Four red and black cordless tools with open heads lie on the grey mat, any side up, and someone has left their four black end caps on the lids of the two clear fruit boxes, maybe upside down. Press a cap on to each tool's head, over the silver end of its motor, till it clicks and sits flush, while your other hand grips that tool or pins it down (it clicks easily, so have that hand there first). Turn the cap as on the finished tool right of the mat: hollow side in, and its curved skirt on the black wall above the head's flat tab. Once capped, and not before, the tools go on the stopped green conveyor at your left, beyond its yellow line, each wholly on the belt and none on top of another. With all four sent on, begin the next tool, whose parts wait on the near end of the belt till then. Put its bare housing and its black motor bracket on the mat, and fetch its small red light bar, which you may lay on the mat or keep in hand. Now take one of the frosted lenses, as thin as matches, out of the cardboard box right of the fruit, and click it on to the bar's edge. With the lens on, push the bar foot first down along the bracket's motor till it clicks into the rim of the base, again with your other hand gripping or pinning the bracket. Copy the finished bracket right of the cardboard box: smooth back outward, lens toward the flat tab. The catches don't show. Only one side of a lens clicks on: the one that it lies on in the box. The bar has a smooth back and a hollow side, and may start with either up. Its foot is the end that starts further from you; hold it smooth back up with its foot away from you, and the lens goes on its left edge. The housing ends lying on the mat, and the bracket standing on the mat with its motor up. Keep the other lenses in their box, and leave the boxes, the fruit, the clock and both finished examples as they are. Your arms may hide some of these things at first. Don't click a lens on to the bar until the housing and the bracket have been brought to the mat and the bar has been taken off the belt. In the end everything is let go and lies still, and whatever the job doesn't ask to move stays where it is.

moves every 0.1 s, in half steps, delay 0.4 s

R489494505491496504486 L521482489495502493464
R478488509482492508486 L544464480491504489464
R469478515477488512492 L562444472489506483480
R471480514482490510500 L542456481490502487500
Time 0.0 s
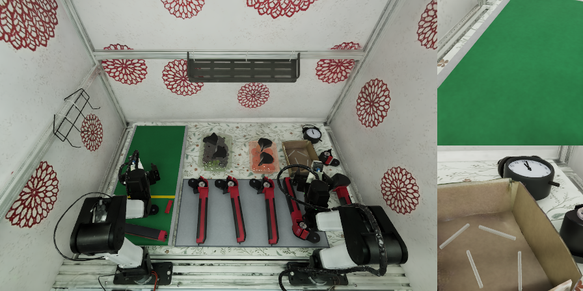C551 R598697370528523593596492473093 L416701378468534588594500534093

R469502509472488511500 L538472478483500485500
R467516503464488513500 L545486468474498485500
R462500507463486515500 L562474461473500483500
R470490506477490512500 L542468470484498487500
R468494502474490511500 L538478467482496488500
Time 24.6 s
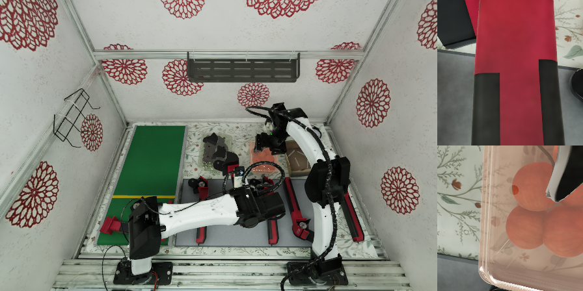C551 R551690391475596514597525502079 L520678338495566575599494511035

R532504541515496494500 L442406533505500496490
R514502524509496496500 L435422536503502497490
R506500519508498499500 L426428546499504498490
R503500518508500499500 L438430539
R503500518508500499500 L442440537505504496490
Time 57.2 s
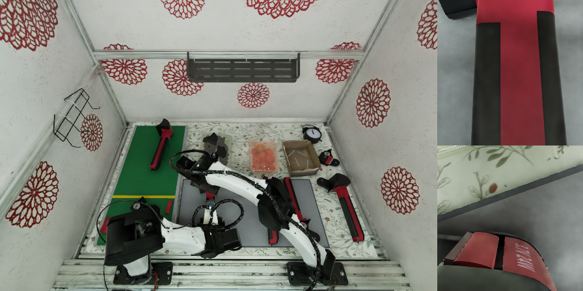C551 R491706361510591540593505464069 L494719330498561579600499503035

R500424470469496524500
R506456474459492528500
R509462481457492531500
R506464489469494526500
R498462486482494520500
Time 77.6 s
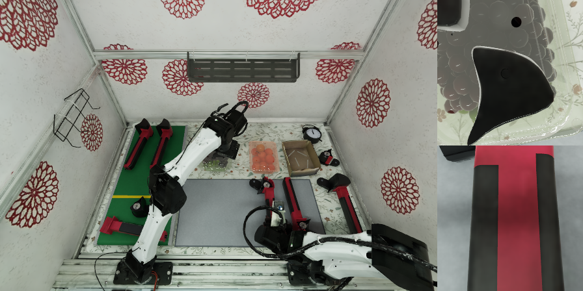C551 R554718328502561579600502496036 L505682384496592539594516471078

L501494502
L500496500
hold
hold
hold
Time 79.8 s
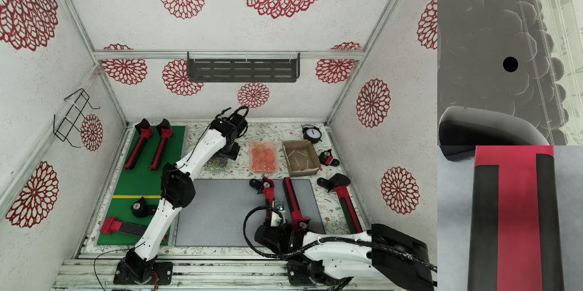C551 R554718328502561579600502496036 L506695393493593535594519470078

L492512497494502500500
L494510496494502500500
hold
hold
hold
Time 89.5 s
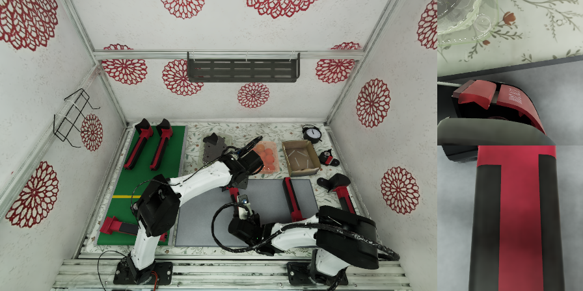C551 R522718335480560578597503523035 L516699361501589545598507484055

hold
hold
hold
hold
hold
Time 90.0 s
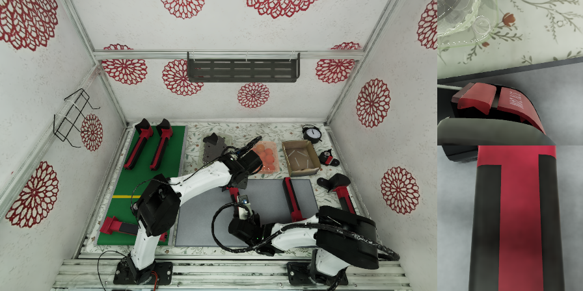C551 R522718335480559578597503523036 L517699361501589545598507483055

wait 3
L497512499
L497524499
L495532498
L500538494494502502490
L498540490493502503490
L497546488489502505490
L495552487489500505490
L492556486487500505490
L489562485485498506490
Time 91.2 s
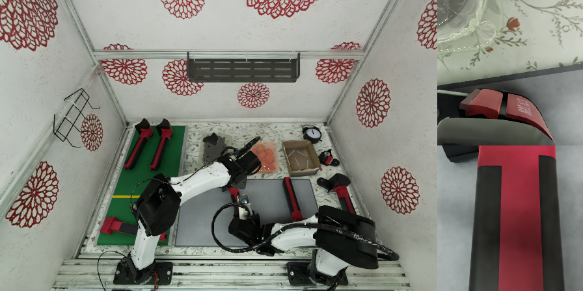C551 R522718335480560578597503523035 L516701362501589546598507483055

L489568483484498509490
L487570484482498510490
L487570484482498510490
L487570484482498510490
L487570484482498510490
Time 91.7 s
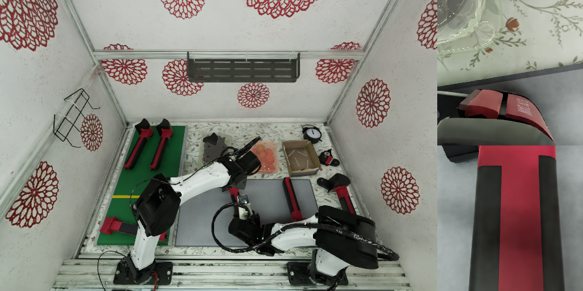C551 R522718335480560578597503523036 L516701362501589546598508482055

L487570484482498510490
L487570484482498510490
L487570484482498510490
L489570483482498510490
L487570484482498510490
L483574481480502510490
L481578475479506511490
L478582472479510513490
L479580474479506511490
L479580474477502512490
L483566475477496507490
L484556472480498508490
L482556473482496510490
L482556473482496510490
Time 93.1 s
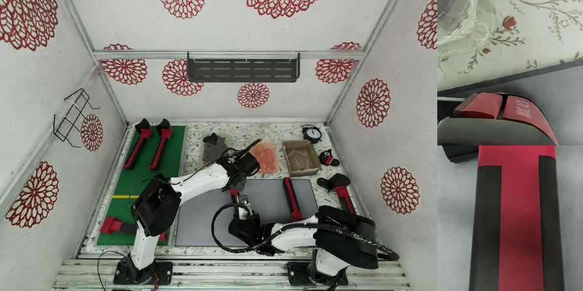C551 R523718335480560578597502523036 L515703362503589546597509477055

L482556473483496511490
L482556473483496511490
L492528486492498506514
L500500500500500500514
L499502498500500500513
L501492502
L500452485498500496500
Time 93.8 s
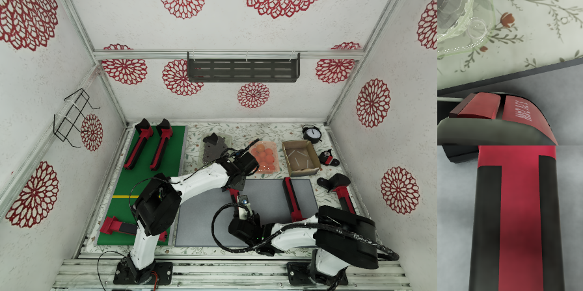C551 R523718335480560578597502523036 L515704363503589545597508477055

L498416468494502496500
L496406469481504491500
L498398479473504483500
L496412484466506480500
L486432486459506480500
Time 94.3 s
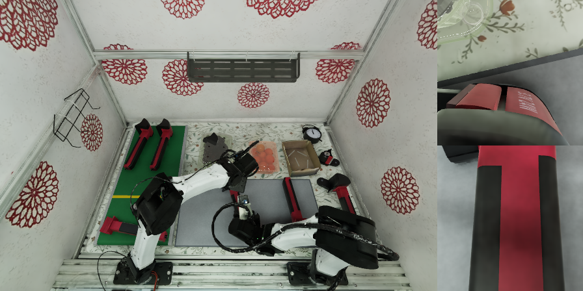C551 R522718335480560578597503522036 L514706361502591541597509476068

L487450484457508479500
L491466478453510481500
L497484477464510487500
L501490476477510492500
L505488476490508496500
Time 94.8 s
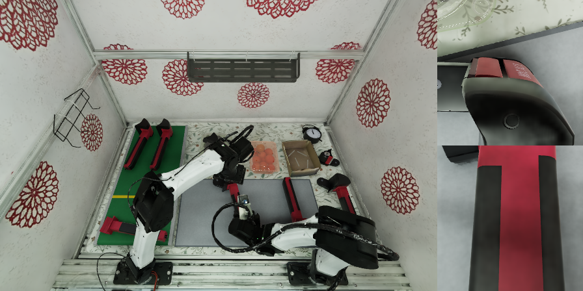C551 R522718335480560578597503522036 L513693360511596524597495475068

L507484486496506495500
L507484491
L507484495
L506484498
L504484500
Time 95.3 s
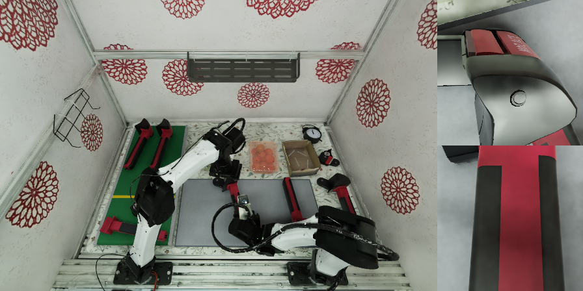C551 R522718335480560578597502523036 L511692359517598507595486474068

L504486500
L502490499
L502492499
L502492499
L502492499
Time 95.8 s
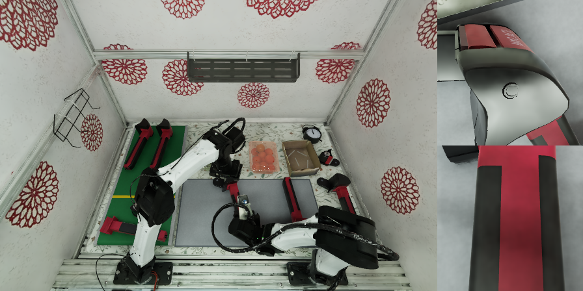C551 R522718335480560578597502523036 L512691358518598506595484473068

L502494499
L500494500
L500494500
L500496500
L500494500
L500496500
L500496500
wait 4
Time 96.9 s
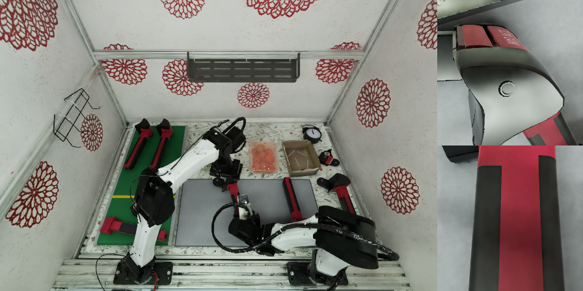C551 R522718335480560578597502523036 L512690358518598506595484473068

hold
R498472501 L479494496502516499495
R498446501 L457486490506532498495
R497420508499488498490 L436480486510544498500
R488398522501478497490 L426478489512550497500
R482398536507466495490 L427482496514552496500
R478406542510458494490 L432488493512556497500
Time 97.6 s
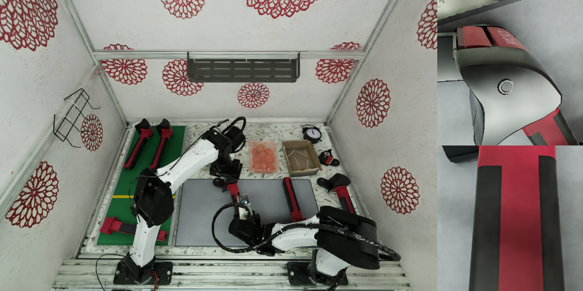C551 R523718334481561577597501523036 L511689357519598507594484469065

R475424539513448490490 L433494491513558499500
R471432536518444490490 L435492490513558499500
R463426535524440496490 L434492488514558498500
R459420537530440500490 L434490488514558498500
R455416538536440504490 L434492486514558498500
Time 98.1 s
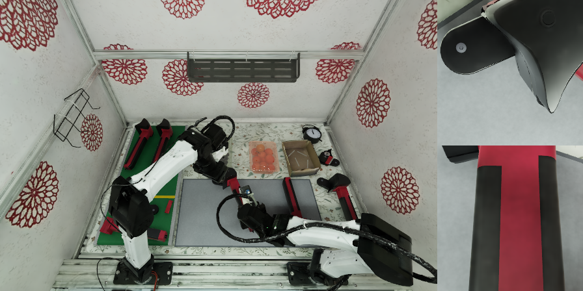C551 R526707337474566570593496537036 L497683354523597509581486443064

R456416540542440508490 L434492486515558500500
R454414541548442511490 L434494482513558501500
R455412538550442512490 L433494480513560501500
R455410538555444512490 L456502482507544501500
R455406538558446515490 L479510485500530500500
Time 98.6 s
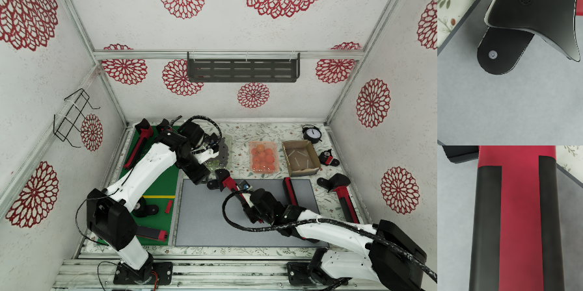C551 R528704340462569561576485564036 L483678353527595512559494419064

R455404538563446515490 L497516488496518500500
R457402537564448514490 L502520490491510499500
R457402537569450515490 L501520491491506499500
R459406537568450513490 L501520491491504499500
R460412534570452512490 L501518493491502499500
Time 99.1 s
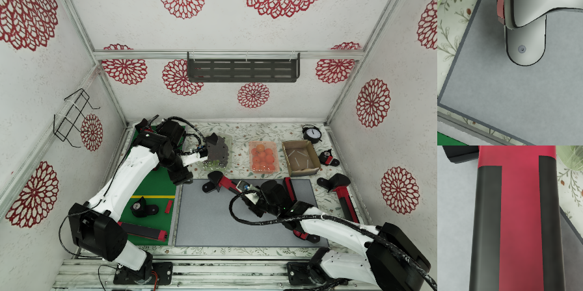C551 R528701345447563557553472580036 L473674352530594516538504407064

R462414533569454510490 L503514497494502500500
R462414529573456509490 L502510499
R464412528574456511490 L501508502
R466412527576458510490 L501506502
R468414526575460508490 L500502500
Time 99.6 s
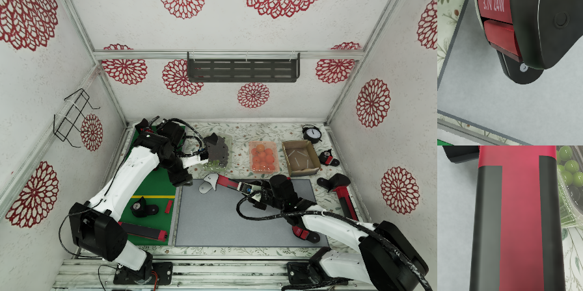C551 R527697350434551556532452581036 L473675350531594513534502406064

R467414525577462507490
R468416522578462506490
R468416522578464506490
R470418521580466506490
R469418519580468506490
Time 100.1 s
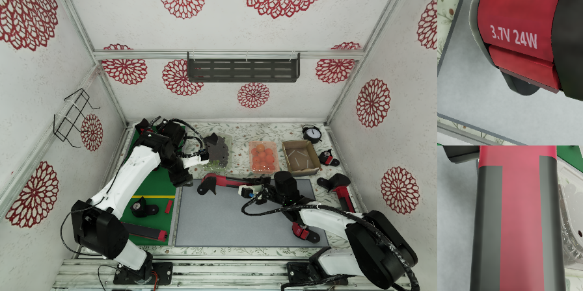C551 R526694354425539554514430570036 L474676350530595511533500406064

R467416520582468505490
R465416521582470505490
R464416523584472504490
R446424527583474507490
R433436526580476506490
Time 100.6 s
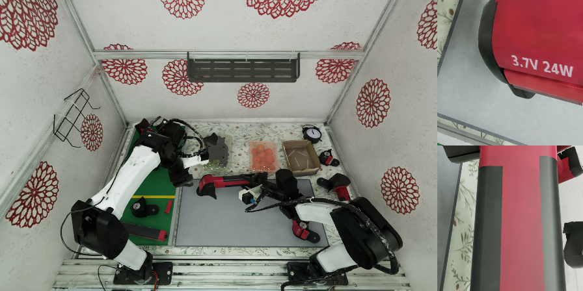C551 R523693357418528550499412548036 L474676350530595511533500406064

R443438519565482510490
R444442510550486512490
R449440508541490515490
R449444513536494518490
R454452515530496516490
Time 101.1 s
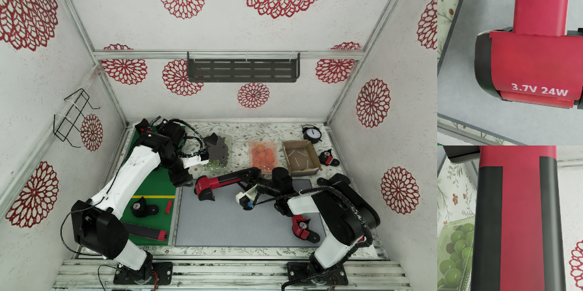C551 R517694361413519545489402519036 L474676350530595511533500406064

R460454514527498517490
R468450516527500517490
R469446515527500517490
R471446514525498518490
R471444514525498518490
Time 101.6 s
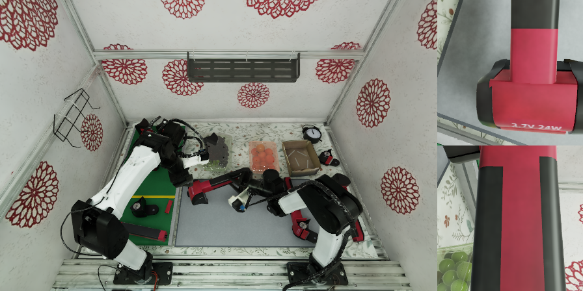C551 R510696361411516542487401510036 L474676350530595511533500406064

R469446513525498518490
R474446511523498519490
R479444511523498519490
R483440511523498519490
R485438511523498519490
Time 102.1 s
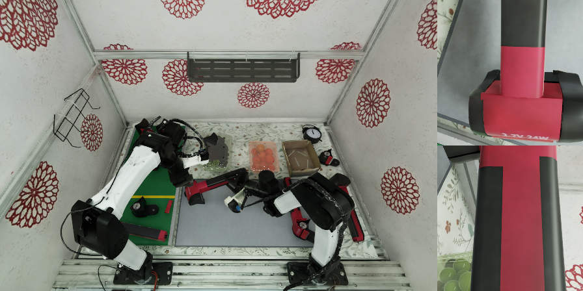C551 R506698362411516543487401509036 L474676350530595511533500406064

R485438511523496519490
R485438511522496517490
R486442508520496518490
R490452502517496515490
R494464496514496512490
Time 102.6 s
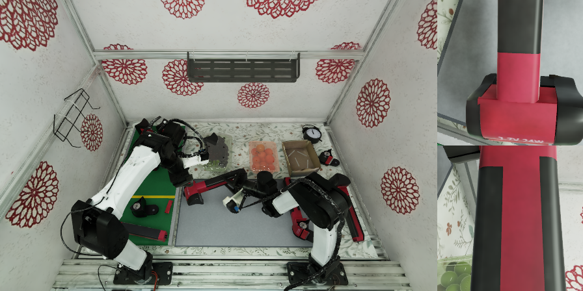C551 R505699362411515543487401508036 L474676350530595511533500406064

R496476495509498507490
R498482496507498506490
R499490498
R503496501
R503502501
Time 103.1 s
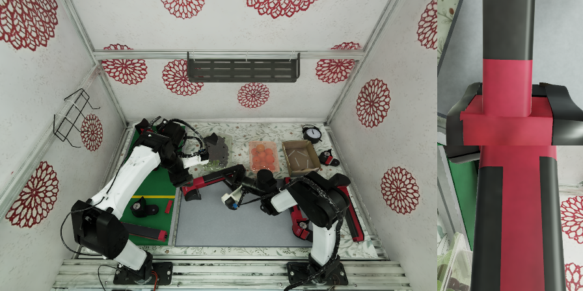C551 R503693363410507543493400501036 L474676350530595511533500406064

R503504503
R503506503
R503506503
R501506502
R501506502
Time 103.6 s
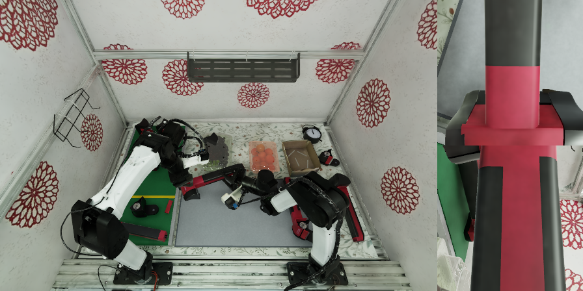C551 R503690363409503542495400497036 L474676350530595511533500406064

R501506502
R503504501
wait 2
L524516510
L547530519
L558536526498500501500
L558550530
L545550529
L537544528
L529532523
L524530522
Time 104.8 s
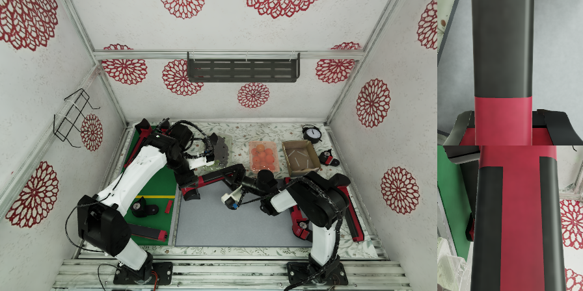C551 R503691363409504542495400498036 L479680351530595509532499405064

L519530520
L518530516
L517530515
L516522513
L516522513
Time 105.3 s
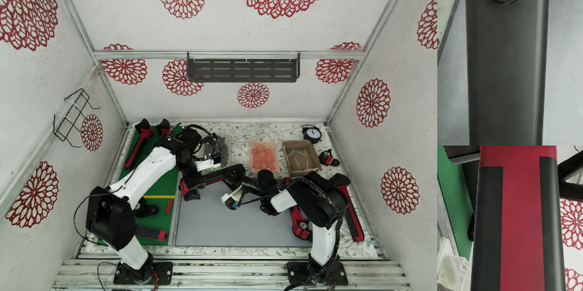C551 R503691363409504542495400498036 L484687353529595509534499406064

L515522511
L515526511
L513524510
L513518510
L511512511
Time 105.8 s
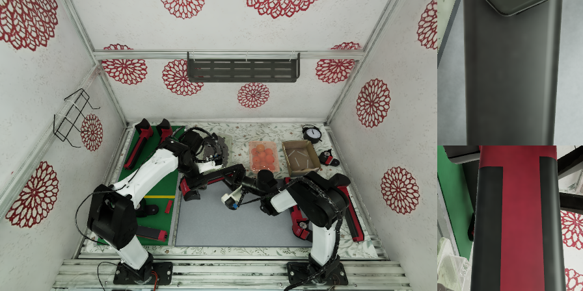C551 R503691363409504542495400499036 L485690354530595510534499406064

L511510511
L510510509
L510510509
L508508508
L504502505
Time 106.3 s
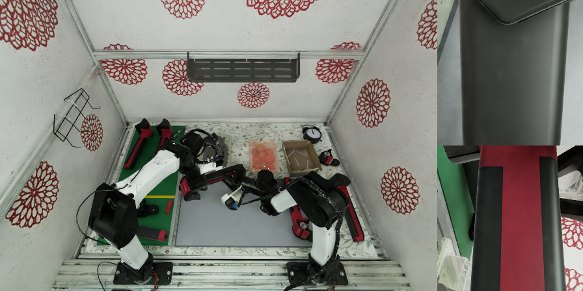C551 R503691363409504542495400499036 L486692354530595510534499406064

L502498504
hold
hold
L500498500500500500460
L500498500500500500460
